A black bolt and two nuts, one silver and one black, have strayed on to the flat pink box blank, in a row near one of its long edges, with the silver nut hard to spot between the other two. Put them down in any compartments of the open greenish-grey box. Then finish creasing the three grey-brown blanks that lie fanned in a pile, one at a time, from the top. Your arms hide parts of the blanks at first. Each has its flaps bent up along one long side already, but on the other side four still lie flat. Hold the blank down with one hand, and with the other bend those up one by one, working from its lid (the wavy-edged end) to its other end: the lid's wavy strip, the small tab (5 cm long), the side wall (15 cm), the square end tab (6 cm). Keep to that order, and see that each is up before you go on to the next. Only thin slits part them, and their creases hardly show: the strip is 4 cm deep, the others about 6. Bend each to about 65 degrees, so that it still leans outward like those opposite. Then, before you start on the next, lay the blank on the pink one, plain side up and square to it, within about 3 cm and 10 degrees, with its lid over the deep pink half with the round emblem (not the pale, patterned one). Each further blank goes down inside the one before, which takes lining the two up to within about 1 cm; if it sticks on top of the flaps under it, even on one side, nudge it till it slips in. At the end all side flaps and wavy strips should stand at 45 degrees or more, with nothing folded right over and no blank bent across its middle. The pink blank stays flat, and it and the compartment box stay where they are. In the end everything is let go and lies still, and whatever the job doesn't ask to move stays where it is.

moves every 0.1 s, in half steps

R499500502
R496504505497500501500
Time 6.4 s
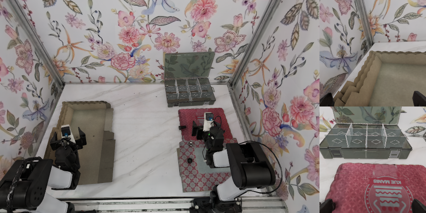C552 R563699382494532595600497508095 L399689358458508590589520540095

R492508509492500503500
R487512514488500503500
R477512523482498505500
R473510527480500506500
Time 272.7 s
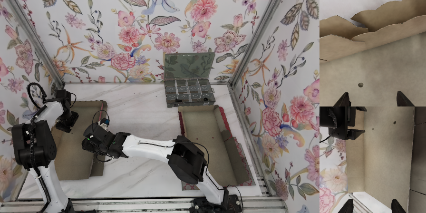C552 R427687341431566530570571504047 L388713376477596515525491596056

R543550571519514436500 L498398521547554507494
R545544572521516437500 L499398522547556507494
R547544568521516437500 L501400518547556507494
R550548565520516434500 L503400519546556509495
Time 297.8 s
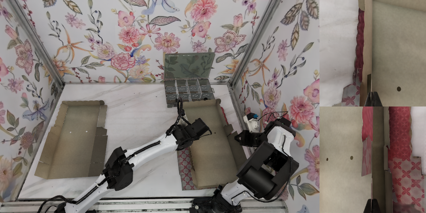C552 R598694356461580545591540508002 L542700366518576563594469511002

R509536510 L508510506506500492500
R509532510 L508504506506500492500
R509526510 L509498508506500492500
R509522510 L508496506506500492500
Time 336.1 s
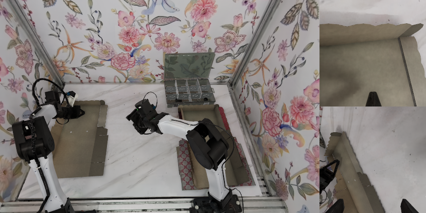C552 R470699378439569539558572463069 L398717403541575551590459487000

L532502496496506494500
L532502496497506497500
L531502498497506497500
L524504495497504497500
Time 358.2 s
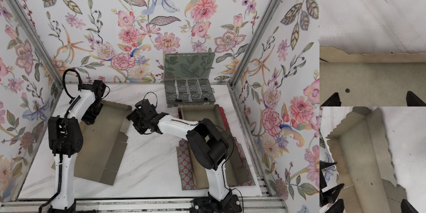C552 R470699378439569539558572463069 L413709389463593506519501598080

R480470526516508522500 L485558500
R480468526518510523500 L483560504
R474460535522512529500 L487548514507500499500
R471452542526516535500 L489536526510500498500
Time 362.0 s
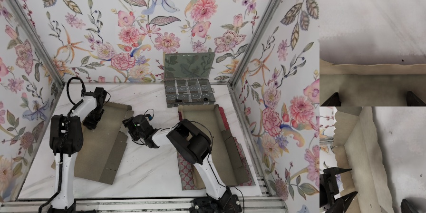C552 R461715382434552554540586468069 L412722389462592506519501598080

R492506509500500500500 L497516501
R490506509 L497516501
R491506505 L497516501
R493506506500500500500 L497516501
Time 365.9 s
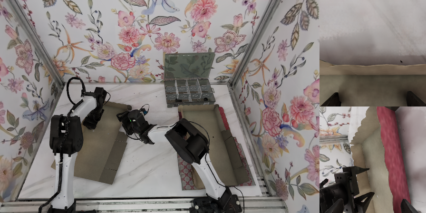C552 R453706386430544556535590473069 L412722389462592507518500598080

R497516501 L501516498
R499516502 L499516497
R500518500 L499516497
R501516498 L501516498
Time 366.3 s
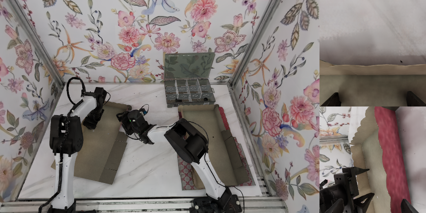C552 R453707386430544556535590473069 L412722389462592507518500598080

R501510498 L501516498
R501504498 L501514498
L501514498
L501514498
L499514497
R511496500499494497500 L501516498
R522492501499488497500 L501516498
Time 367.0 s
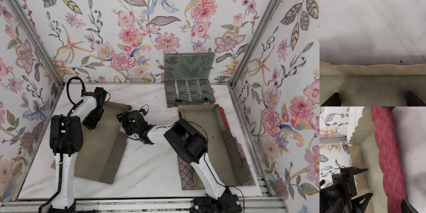C552 R453708386429544555535590473069 L412722389462592507518500598080

R537482505501490498500 L501516498
R552472512503492499500 L501516498
R570456515506500502500 L501514498
R572430514510504507500 L499516497
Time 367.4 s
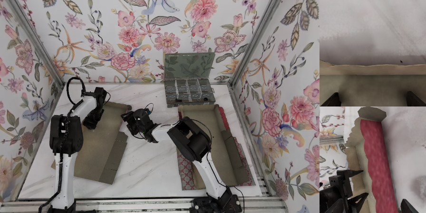C552 R459709387429546553536589471069 L412722389462592507518500598080

R564428493512506507500 L501516498
R553434473512506507500 L501514498
R542468448505500498500 L501514498
R536498437500496491500 L501516498
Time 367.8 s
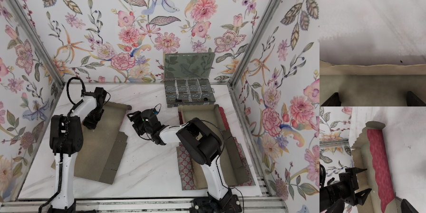C552 R468704383430545555535589471069 L412722389462592507518500598080

R524504445498494490500 L499516497
R514516443494486484500 L501514498
R509526443490482478500 L499516497
R507526444488480477500 L501516498
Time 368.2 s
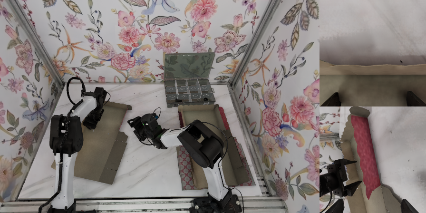C552 R469708376431552550542586469069 L412722389462592507518500598080

R502526440487478479500 L499514497
R499522443489478480500 L501516498
R497516446490478483500 L499516497
R495510450493480486500 L499516497
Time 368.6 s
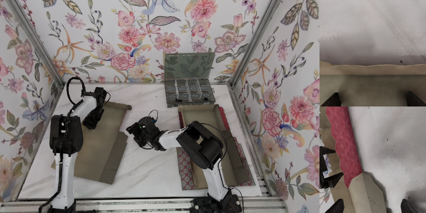C552 R468714369432561540552579468069 L412722389462592507518500598080

R491504455495480487500 L501516498
R483492469501484494500 L501516498
R476486479503486499500 L501516498
R482494492504494502500 L501516498
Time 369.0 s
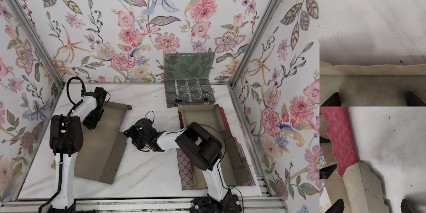C552 R465714365431563535555578471069 L412722389462592507518500598080

R487502501 L501514498
R494508504502500501500 L499516497
R493512501 L501516498
R488508502501500498500 L501514498
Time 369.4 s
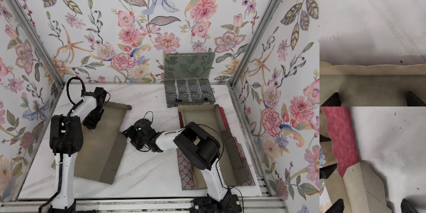C552 R464715365430562535555579472069 L412722389462592507518500598080

R485508500499500497500 L501514498
R487510499 L501516498
R496508498 L501516498
R501506498498500495500 L501516498
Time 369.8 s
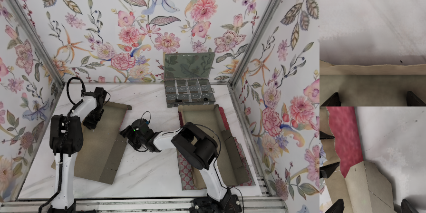C552 R461715365429561535554579473069 L412722389462592507518500598080

R504506500 L501516498
R504508500 L501514498
R507510499 L501514498
R508512497 L501516498
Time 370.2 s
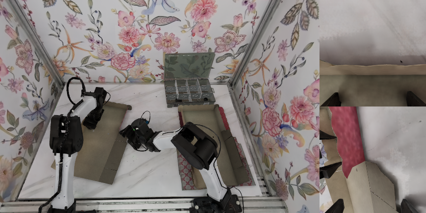C552 R460715365429561535554579473069 L412722389462592507518500598080

R508510497 L501514498
R507508499 L501514498
R504506500 L501516498
R504506500 L501514498
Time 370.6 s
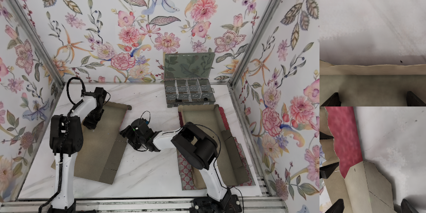C552 R461715365429562534555578472069 L412722389462592507518500598080

R504506500 L501514498
R504506500 L501514498
R504506500 L501516498
R504506500 L499516497
R504506500 L501514498
R504506500 L501516498
R504504500 L501516498
R503504499 L501514498
R499506502 L501516498
R494506504500500500500 L501514498
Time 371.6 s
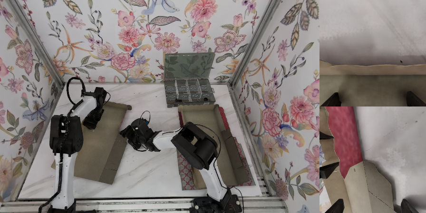C552 R461715365430562535556578472069 L412722389462592507518500598080

R491504507 L501514498
R487504510 L501514498
R485504509501500503500 L501514498
R485504509 L501516498
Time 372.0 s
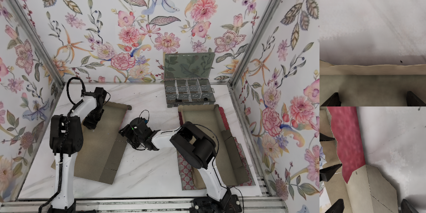C552 R459715367430562535556579473069 L412722389462592507518500598080

R486504507 L499516497
R484504506 L499514497
R488496503500498504500 L501516498
R492488499 L501516498
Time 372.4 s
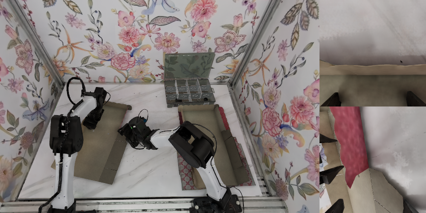C552 R458715368430561536555579473069 L412722389462592507518500598080

R491478496502498505500 L501514498
R488470493503496508500 L501514498
R488470493503496508500 L501516498
R490470493503496508500 L499516497
R490470493503496508500 L501514498
R490472493503496508500 L501516498
R490470493503496508500 L501516498
R490470493503496508500 L501516498
R490472493503496508500 L501514498
R489472495503498508500 L501516498
R492474499504498506500 L501516498
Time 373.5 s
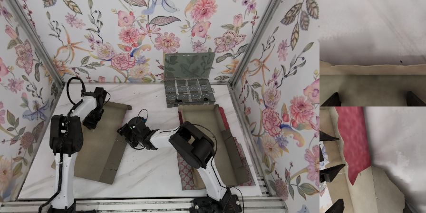C552 R457714367429561536555580474069 L412722389462592507518500598080

R496480500502500505500 L499516497
R497488501 L501516498
R497496501 L501516498
L499516497
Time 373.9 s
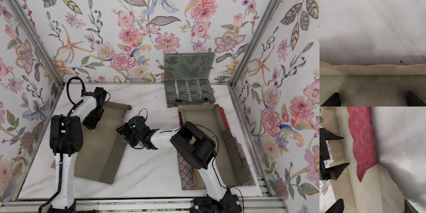C552 R457712367428559536554580475069 L412722389462592507518500598080

L501516498
R495488502502500505500 L501514498
R492476503504500506500 L501514498
R487466505506498507500 L501516498
R482458507505498509500 L501514498
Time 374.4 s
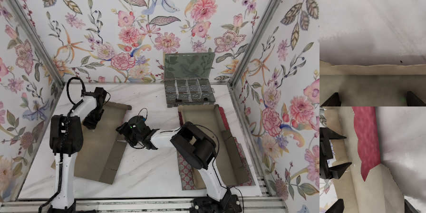C552 R456710367427558536553582476069 L412722389462592507518500598080

R474456510507498509500 L501516498
R468456514507498509500 L499516497
R465458515507498509500 L501516498
R469466515507500509500 L501514498
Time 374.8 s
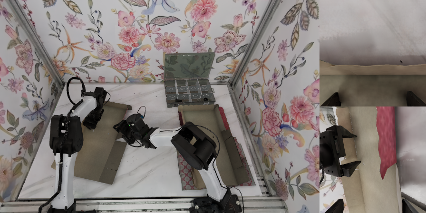C552 R453705368424554537550584479069 L412722389462592507518500598080

R474480515504500506500 L501516498
R482490512 L499516497
R484494513 L501516498
R489502510 L501514498
